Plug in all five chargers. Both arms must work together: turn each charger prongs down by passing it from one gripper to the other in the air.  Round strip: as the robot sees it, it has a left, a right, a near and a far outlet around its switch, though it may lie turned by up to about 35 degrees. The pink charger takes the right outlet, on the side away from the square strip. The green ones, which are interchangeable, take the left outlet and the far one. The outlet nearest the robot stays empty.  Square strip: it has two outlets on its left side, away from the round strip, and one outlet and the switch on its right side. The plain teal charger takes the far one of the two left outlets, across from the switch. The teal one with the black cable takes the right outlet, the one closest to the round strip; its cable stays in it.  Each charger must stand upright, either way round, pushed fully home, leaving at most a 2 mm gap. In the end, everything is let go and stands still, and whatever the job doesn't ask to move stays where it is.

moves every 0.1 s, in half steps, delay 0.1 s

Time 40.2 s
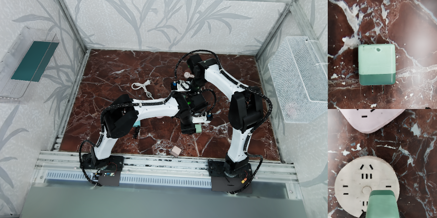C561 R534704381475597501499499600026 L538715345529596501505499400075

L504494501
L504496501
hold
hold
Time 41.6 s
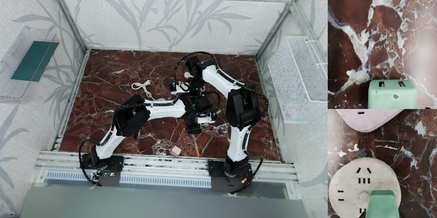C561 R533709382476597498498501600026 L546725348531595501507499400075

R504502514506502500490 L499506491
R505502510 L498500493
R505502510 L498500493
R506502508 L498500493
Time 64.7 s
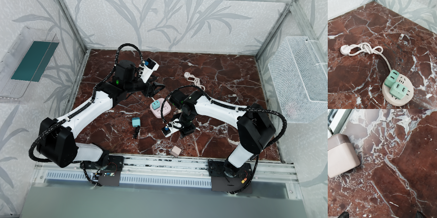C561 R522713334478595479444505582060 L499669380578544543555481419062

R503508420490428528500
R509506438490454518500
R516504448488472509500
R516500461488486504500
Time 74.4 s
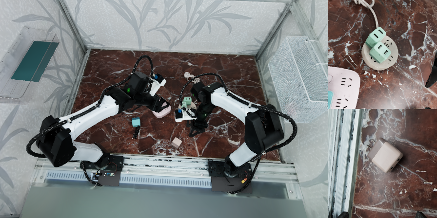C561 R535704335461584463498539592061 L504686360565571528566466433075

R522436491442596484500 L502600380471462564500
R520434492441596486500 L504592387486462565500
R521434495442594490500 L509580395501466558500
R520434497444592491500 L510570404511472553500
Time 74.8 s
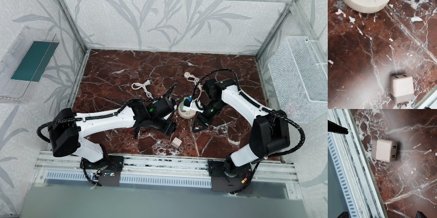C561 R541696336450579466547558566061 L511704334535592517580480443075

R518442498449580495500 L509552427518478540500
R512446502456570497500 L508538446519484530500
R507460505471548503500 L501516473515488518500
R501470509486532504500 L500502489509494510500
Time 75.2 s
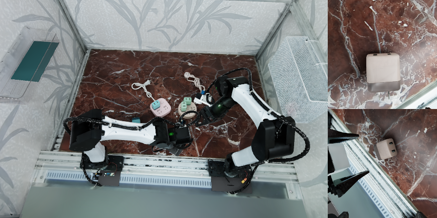C561 R545691338443576471567564536061 L515713321521595522583494444075

R496476505494518506500 L490492503508494507500
R493480502497510508500 L489490507508496507500
R492482499499506508500 L489490507508496507500
R492482499499504508500 L490490505508496507500
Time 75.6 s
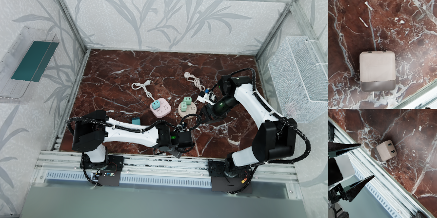C561 R546689339441576473571565528061 L516714320520595523583495445075

R492482499499504508500 L490490505508496507500
R492482499499504508500 L490490505506496506500
R492484497500504506500 L488494504506498508500
R494490498 L484500503503498510500
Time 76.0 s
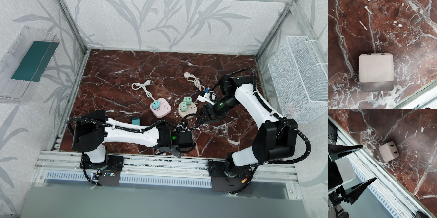C561 R545688339439575474570567527061 L516713320520595525584497446075

R496494499 L487502502502498507500
L492504499
L496502499
hold
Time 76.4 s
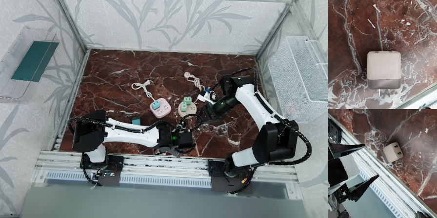C561 R545687339438574474569567526061 L515713320517595526584500446075

hold
hold
L519506507500502494492
L537512511500504487492
L547532523500504487500
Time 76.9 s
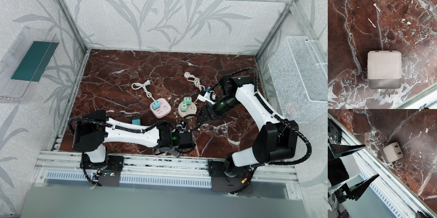C561 R545687339438574474569567526061 L516714321517595526584499446068

L551548531502504488500
L536558532500504494500
L522556527499502497500
L501542515497502501500
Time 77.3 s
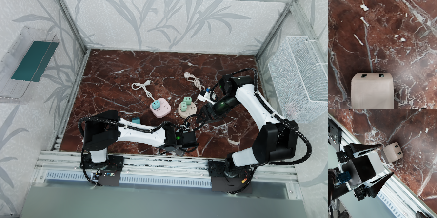C561 R545687339438574474569567526061 L521721324519594527584498446068

L485532507498502506500
L482520502498504506500
L486514504
L489514502
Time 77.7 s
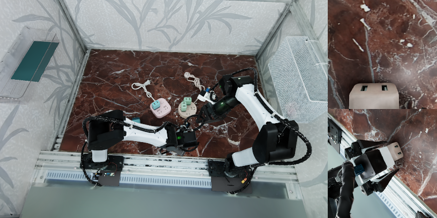C561 R545687339438574474569567526061 L521724325518595527585499447068

L489514502
L489514502
L489514502
L490510503
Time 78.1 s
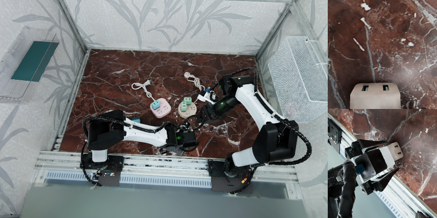C561 R545687339438574474569567526061 L520725325517595527584500446068

L497506501
hold
hold
hold
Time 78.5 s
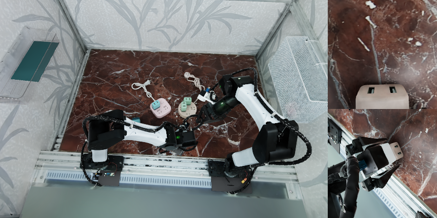C561 R545687339438574474569567526061 L520725325517595527584500445068

hold
hold
hold
hold
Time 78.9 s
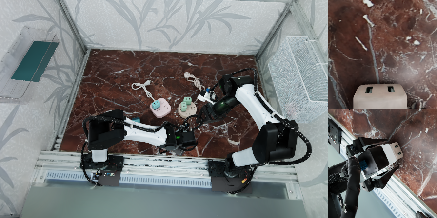C561 R545687339438574474569568526061 L520725325517595526584500445068

L498500499500498500460
L498500499500498500460
L500500500500498500460
L500500500500500500461
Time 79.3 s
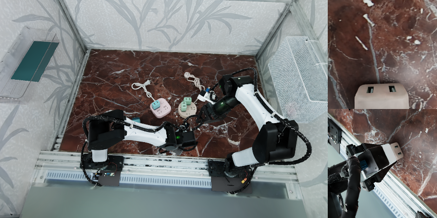C561 R545687339438574474569567526061 L520726325517595526584500445039

L500500500500500500461
L500500500500500500461
L488490498498500506490
L478480496499500510490
R503496492497496503500 L489448500496510501490
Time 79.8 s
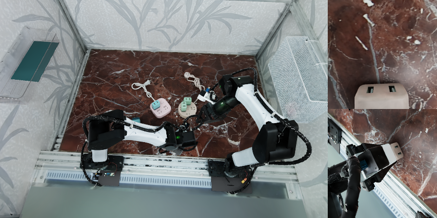C561 R545687339438574474569567526061 L519726325517595526584500445039

R503492484495492509500 L504414506492520487490
R507494509489498519500 L534376537500532453490
R513498536485506531500 L562350564510542423490
R461504563482510538500 L547354589527548412490
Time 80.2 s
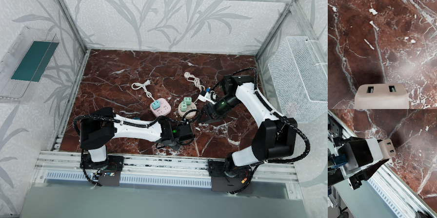C561 R547688340436571472567570524061 L518717329525594522580492440039

R405506572483508543500 L529366599543552413490
R373500553487502536500 L514394586548544430490
R374494538489502530500 L513406570548536441490
R416490517491502518500 L516428544535524459490
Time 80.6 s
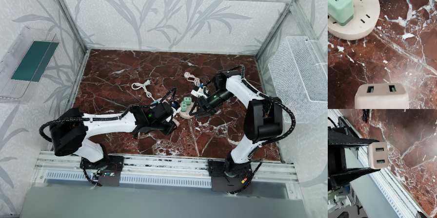C561 R535692349427559465557581516061 L515705344557578527566477428039

R450490504490502511500 L510450525524514474490
R475490500491502507500 L516454514516508480490
R487492500494504506500 L518454510513506481490
R491490501495504507500 L521452507513506481490
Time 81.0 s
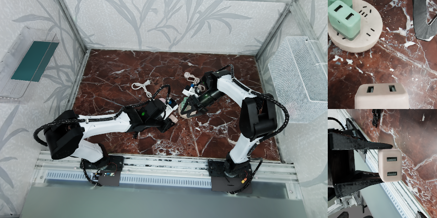C561 R528692350426556463555583514061 L513704347562573528560478423039

R492490499495502507500 L521450507513506481490
R492490499497502508500 L521450507512504483490
R492490499497502508500 L521452507510504482490
R492492499498502506500 L518458509510504484490
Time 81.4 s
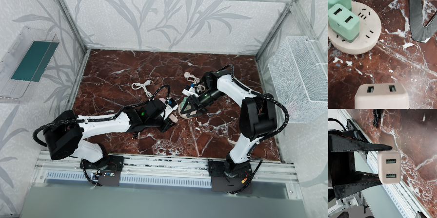C561 R528691350425555463554583513061 L514703347564571529559478422039

R494494498 L517470506508504488490
R496498499 L511482504505502493490
L505490504
L501494503
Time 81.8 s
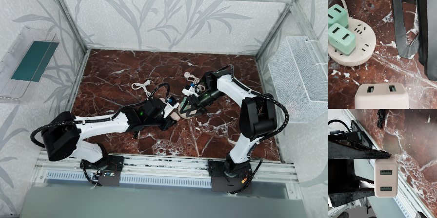C561 R527690350423553463552584512061 L516699348568566530557478420039

L502496501
L501496503
L501496503
L502496501
L502496501
L502496501
L502496501
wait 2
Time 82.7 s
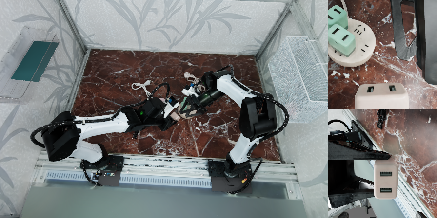C561 R527691350423553463552584512061 L516699348569566530556478420039

hold
hold
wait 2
R491506514504502501500
R479514529508504503500
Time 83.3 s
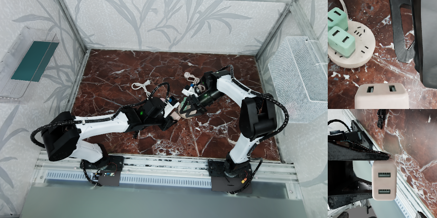C561 R526691350423553463552584512061 L516698348569566531556478420039

R459528532505504504500
R444540531
R444544514
R453540502496502501500
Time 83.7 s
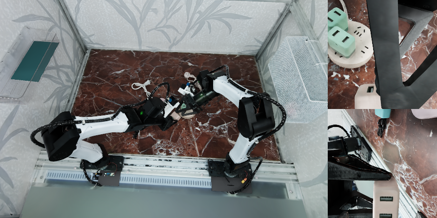C561 R520695352423554465552584515061 L516698348569566531556478420039

R472526494494500500483
R487514493492500499483
R496510499494500500490
R500510500494500500500
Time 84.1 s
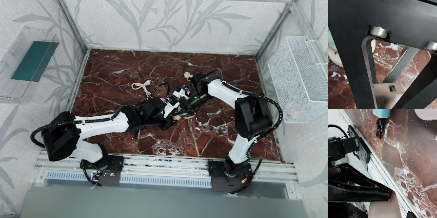C561 R517697351424554464552584514044 L516698348569566531556478420039

R499510502
R499508502
R497508501494500500500
R497508501
R499506502
hold
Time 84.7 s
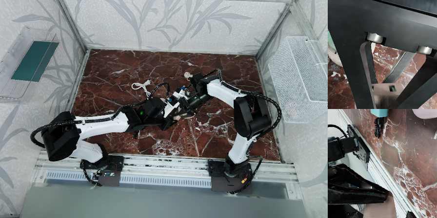C561 R517698350424553463553584513044 L516698348569566530556478420039

hold
R499496504
R499496504
R499498504
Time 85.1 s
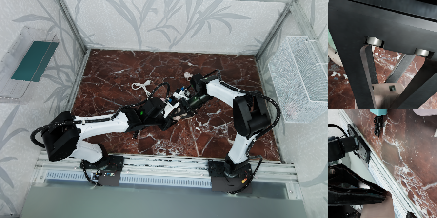C561 R517698350424553462553584511044 L516698348569566530556478420039

hold
hold
hold
R500500500502500501460
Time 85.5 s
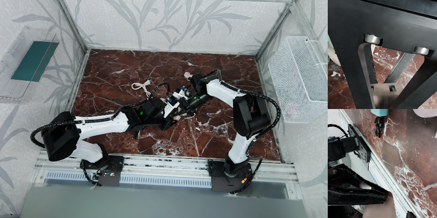C561 R516698350424553462552584512044 L516698348569566530556478420039

R500500500502500501460
R502502501503500499475
R502502501503500499475
R502502501503500499475
L489508494496500505525
L481516489494500511525
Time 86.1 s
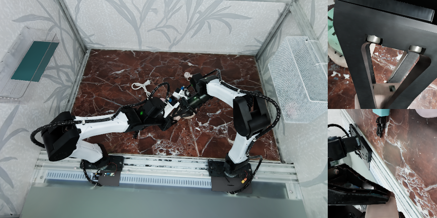C561 R516698350424552462552585512026 L516698348569566530556478420040

R508506496498500493490 L459504479492500512522
R514510490494500487490 L442492471491500514500
R530506494497502473490 L427488472486490514500
R544502496498502459490 L418496475479482516500
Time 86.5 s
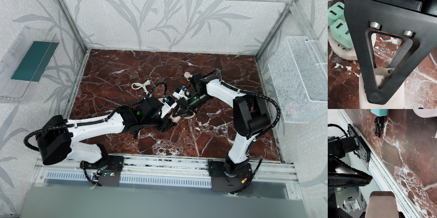C561 R517698350425554462554584512026 L511695346567567530557478421063

R565486521510508440490 L410530485465466526512
R583472540522512425490 L403556491456452535512
R597466568541524415490 L391574496446438545507
R606468584553532410490 L379582494440428549500
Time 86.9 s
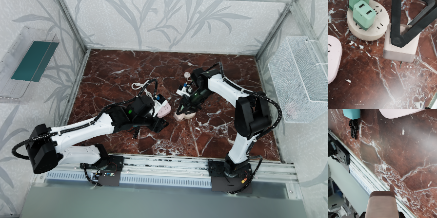C561 R524697355440574469573566517026 L500694344558575530570473434074

R604480596562542414490 L372584495439422553500
R600490607568548420490 L369586492439420553500
R588506599567550430490 L372584491443420554500
R578512591567548441490 L372580489445422555500
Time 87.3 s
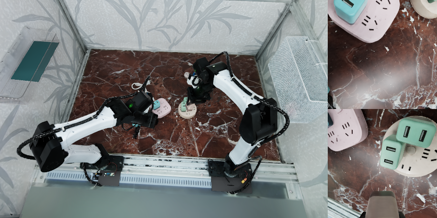C561 R537694368471596500594528517026 L485702347532592525593476471074

R562526566554540455490 L388570488453432549500
R545530552545534469490 L401562486459442543500
R521530537531522483490 L430546488472462532500
R505532523524514493490 L453536494481476523500
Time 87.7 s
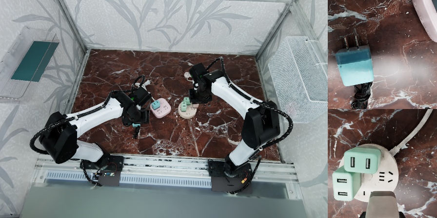C561 R545702373494598521600504507026 L473710349509599512599490507074

R499524515516508497490 L467524491486488516500
R500522506511508498490 L471520486488492515500
R504508506508506496490 L474518482488494515500
R508504503506508496490 L474520482488496515500
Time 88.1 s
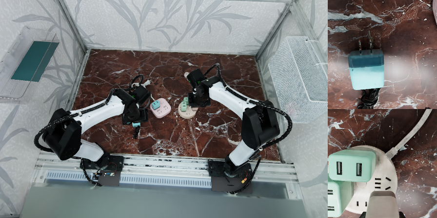C561 R545708372497597522600502506026 L471711350506599510599493513074

R509498505506506496490 L475520481488496515500
R509498505506506496490 L473520480488496515500
R509498505506506496490 L477518481489498513500
R509498505506506496490 L480512484492498510500
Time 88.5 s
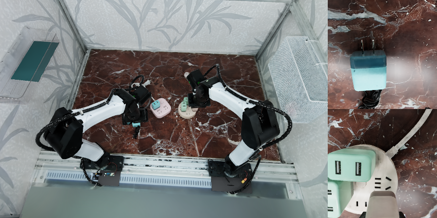C561 R545708372497597522600502506026 L470713350503600508599496515074

R509498505506506496490 L485510488494498506500
R507498505506506496490 L490506492
R504496506507504498490 L494506494
R501494504506504500490 L496506494
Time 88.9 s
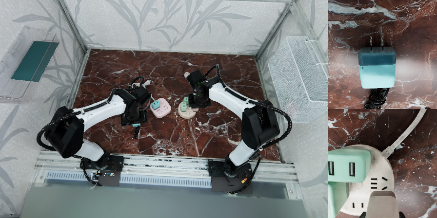C561 R546709372499597523600500504026 L469713349501600507599498515074

R501494504 L497504497
R499492504 L497504497
R497494503
hold
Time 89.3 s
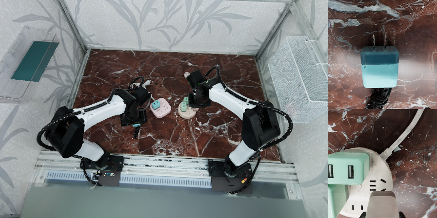C561 R546708373499597525600500503026 L468714348500600506599499516074

hold
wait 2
R497500503 L510506520506504496500
R494502506 L516510538512508491500
R486504514498498499490 L514530556512508491500
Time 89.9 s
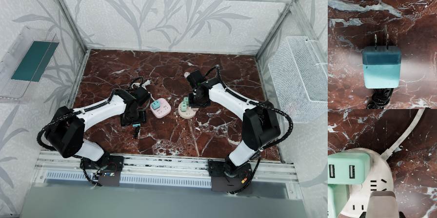C561 R546708373499597526600500503026 L468714349500600506599499516074

R479506522 L510542569511506493500
R479508524 L506552555508504494500
R482512521496498501490 L506554538506504496500
R489510513 L504538512501504498500
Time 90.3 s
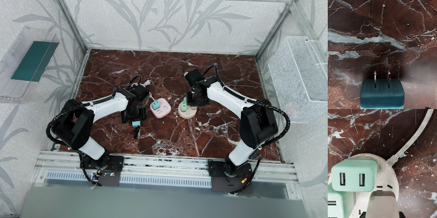C561 R543708375499597526600500504026 L467723356500600507599499517074

R490506509 L500524500497504501500
R494506506 L503508499
R494506506
R494508506 L505500504
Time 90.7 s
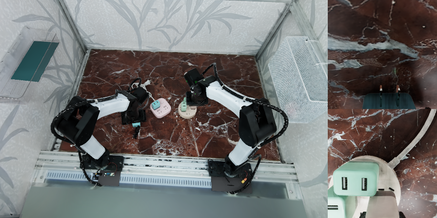C561 R543708375499597526600500504026 L466726355499600505599500517074

R494508506 L505500504
R495508502 L505500504
R498504499 L505500504
L503500503
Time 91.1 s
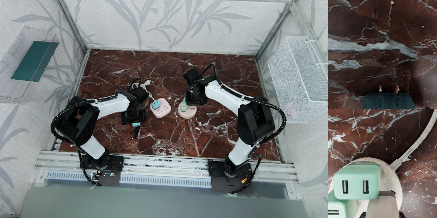C561 R542709376499597525600500504026 L466726355499600505599500516074

hold
hold
hold
hold
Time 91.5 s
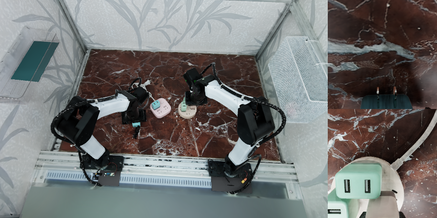C561 R542709376498597524600501504026 L466726356499600506599500515074

R500504500 L501500498500500500460
R502506501 L501500498500500500460
R502508501499500497490 L501500498500500500460
R502510501 L501500498500500500460
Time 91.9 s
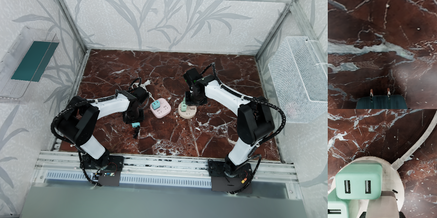C561 R542709376498597524600501504026 L466726356499600506599500515040

R502512501499500496490 L501500498500500500460
R504510501 L501500498500500500460
R506508502
R505508504499500496490
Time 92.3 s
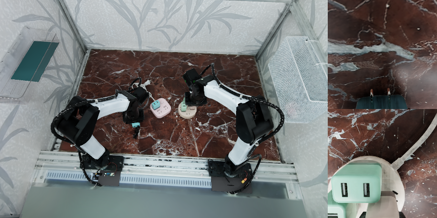C561 R542710376499597523600500504026 L466726356499600506599500515040

R505508504
R506510502
R506508502
R506506502
